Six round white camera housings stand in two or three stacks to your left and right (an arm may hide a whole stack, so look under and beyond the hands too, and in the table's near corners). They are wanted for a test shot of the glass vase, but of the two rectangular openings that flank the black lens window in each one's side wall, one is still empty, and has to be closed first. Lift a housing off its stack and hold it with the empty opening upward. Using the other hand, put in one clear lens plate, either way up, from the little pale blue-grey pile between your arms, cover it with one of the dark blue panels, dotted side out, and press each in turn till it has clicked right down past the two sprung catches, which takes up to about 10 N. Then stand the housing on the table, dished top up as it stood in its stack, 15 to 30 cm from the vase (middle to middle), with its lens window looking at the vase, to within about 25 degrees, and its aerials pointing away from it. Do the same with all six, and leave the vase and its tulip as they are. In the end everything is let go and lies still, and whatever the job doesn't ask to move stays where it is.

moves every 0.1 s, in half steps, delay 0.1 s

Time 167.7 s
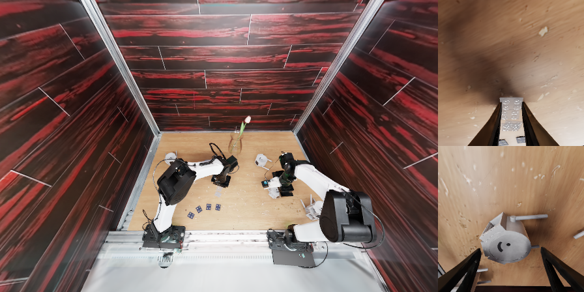C551 R585690321500600501492499600094 L504701329501600500594499466032

R501536492
R501536492
R500536494
R502540490496504500500
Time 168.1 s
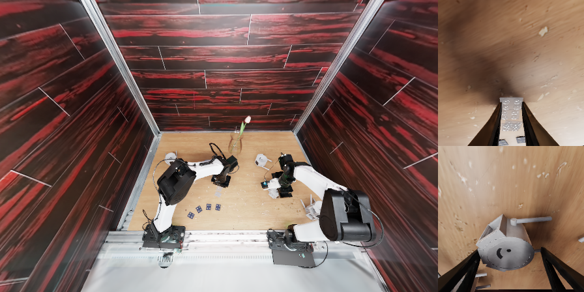C551 R585693321500600502492498600094 L504701329501600500594499466032

R502538490494502500500
R501532492
R501526492
R501522492
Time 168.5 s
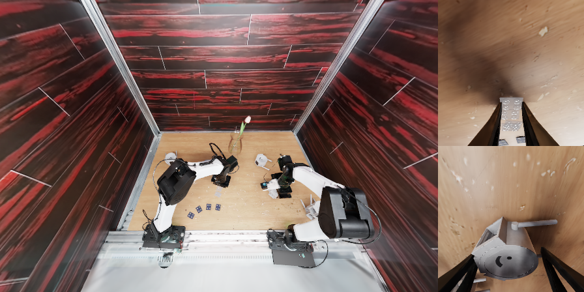C551 R585695321500600501492499600094 L504701329501600500594499466032

R502522490
R502522490
R500522489
R502518490
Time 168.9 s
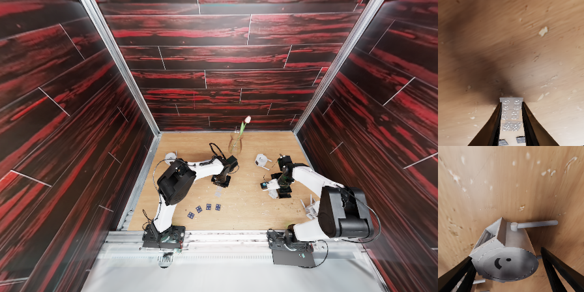C551 R585696320500600500492500600094 L504701329501600500594499466032

R502510494
hold
hold
hold
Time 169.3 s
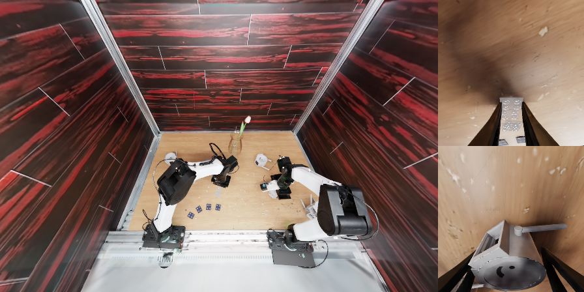C551 R585697320500600500492500600094 L504701329501600500594499466032

hold
hold
R501500498500502500460
R501500498500500500460
R501500498500500500460
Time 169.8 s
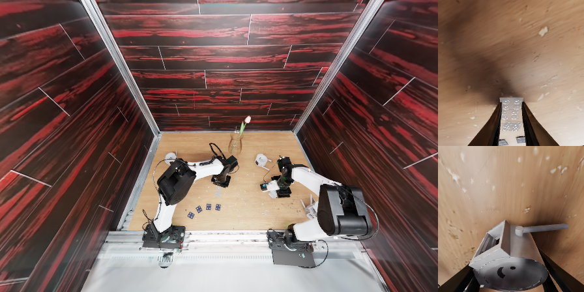C551 R585698319500600499493501600072 L504701329501600500594499466032

R499500502502500501460
R499500502502500501460
R499500502502500501460
L497502497
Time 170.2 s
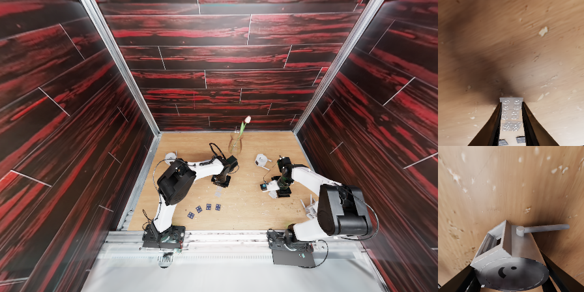C551 R585698319500600499493501600072 L504701329501600500594499467032

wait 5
L497502497
hold
R499470502504504502490
R499442502507506503490
R498424506517516511490
R495410511525524519490
R491410518528528527490
R485414520528530533490
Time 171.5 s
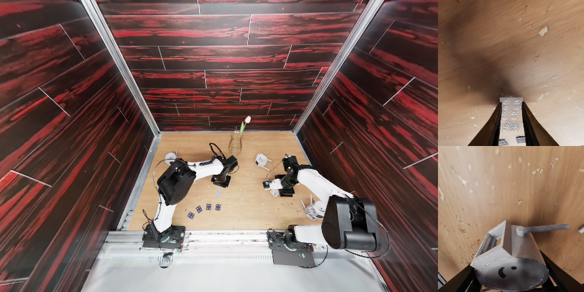C551 R587688319494599510504491599072 L504701329501600500594499467032

R480416527528528537490
R476416531529528540490
R473414539528524542490
R471412544529524544490
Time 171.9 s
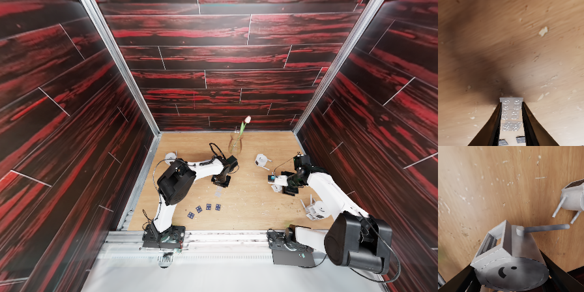C551 R586679322481595523522481596072 L504701329501600500594499467032

R468412552528522548490
R466412557527520550490
R463412565526516554490
R460414570526516554490
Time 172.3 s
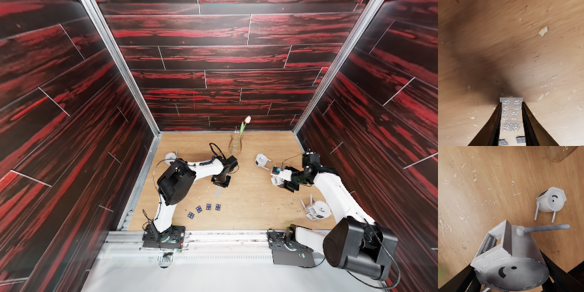C551 R583670328465587535539479590072 L504701329501600500594499467032

R456420575522512557490
R454424576521510558490
R451426582521508560490
R449426583518506561490
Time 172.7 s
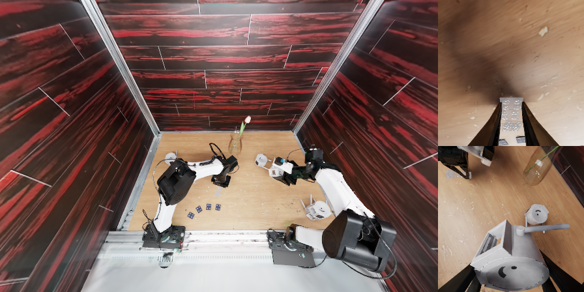C551 R578665336448574542551487585072 L504701329501600500594499467032

R444426583518502561490
R440426583516498561490
R434430581515492563490 L497502497
R427432578514488562490
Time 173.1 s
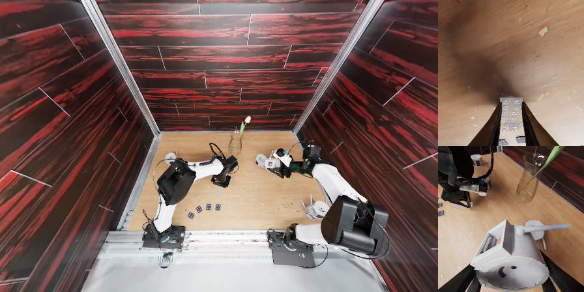C551 R572662346432558545556502583072 L504701329501600500594499467032

R423438572512484561490
R420438569510480560490
R415442560509476558490
R413446553507472557490
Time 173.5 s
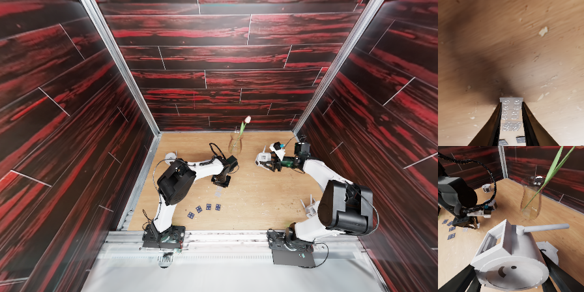C551 R562662355417538540550520584072 L504701329501600499594499467032

R412450540507470552490 L499472497502498501490
R413456529504466549490 L499442497504496502490
R433458516506472537490 L499438497
R439466505505472530490 L508410501510494496490
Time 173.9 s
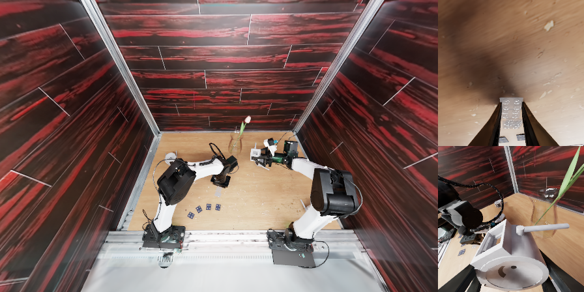C551 R550662360406520529534533588072 L502700328498600497595501468032

R442468498504470528490 L514388502516490492490
R439474497504468528490 L516372502520488489490
R432484487503468525490 L522364500522488488490
R430488480504468521490 L519368497519488490490
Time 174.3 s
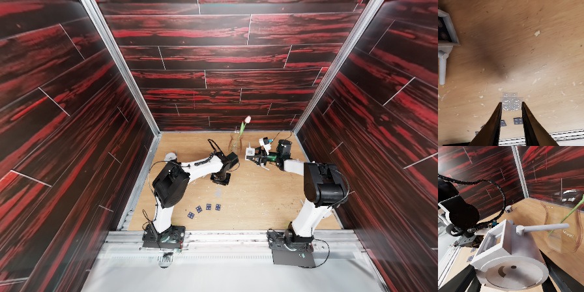C551 R542663360402508518520542588072 L504687329501600502597500474032

R431480478508470518490 L514376493518488492490
R427480472513478512490 L510380491517486494490
R423482462517488507490 L506380490518486492490
R418488458518494503490 L508376490518486492490
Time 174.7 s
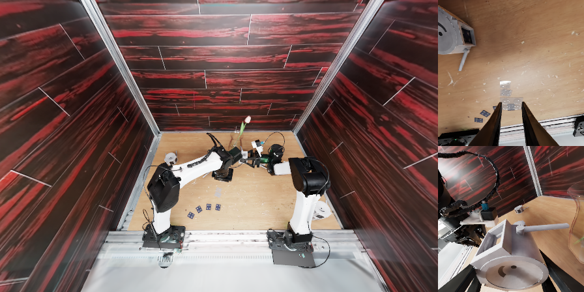C551 R531666355400502505505547588072 L506674328503600508598499480032

R441486476518500503490 L503400493516490493490
R445488482518504503490 L503400493516488493490
R444490479520508504490 L500396489516488493490
R435500469518508503490 L506382490518488492490
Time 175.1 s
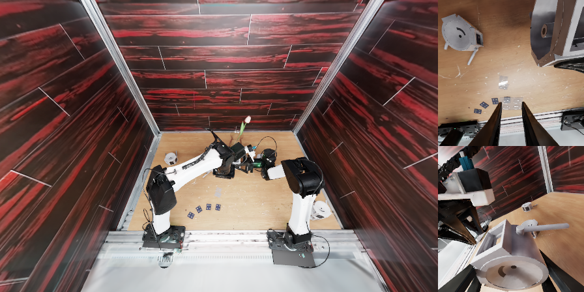C551 R522669349400502502503548588072 L508663327504599512599498486032

R444492477518506503490 L504404491516490492490
R446490478520506504490 L502418496516488493490
R449492477521508506490 L497430501515486495490
R455494477519508506490 L503428508517488494490
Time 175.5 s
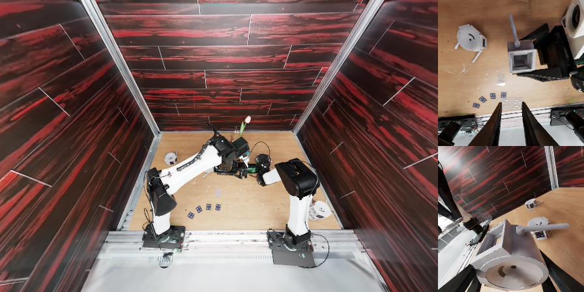C551 R514672342400503502503548588072 L509651327506598518600495492032

R458494481519506506490 L504466512513492499490
R469494492517506505490 L497506512506496507490
R476494496517508505490 L495526513501498509490
R479494498517508505490 L497528514501500507490
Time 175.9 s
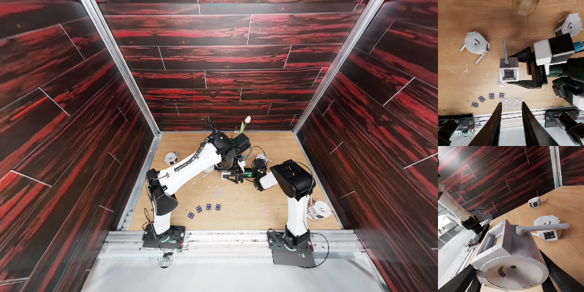C551 R509674337400503502503547588072 L510650328505598520600496495032

R480490501517506505490 L498518514503502503490
R484486502517504507490 L499508517
R488484508517504507490 L504504517506502500490
R490484509517504507490 L505506515506504500490
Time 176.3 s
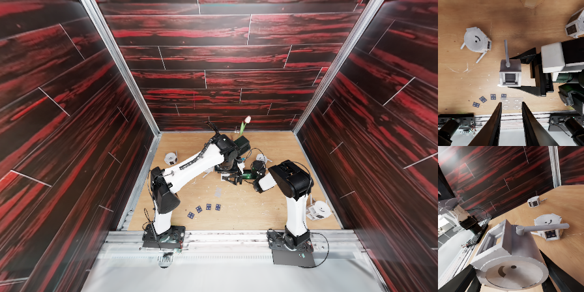C551 R508675336400503503504546589072 L509654329502598518600499496032

R491482507515504506490 L505506515504504502490
R491480507515504506490 L502506516504504502490
R491482505513502505490 L501502513506504500490
R493486506509502504490 L502494512507504499490
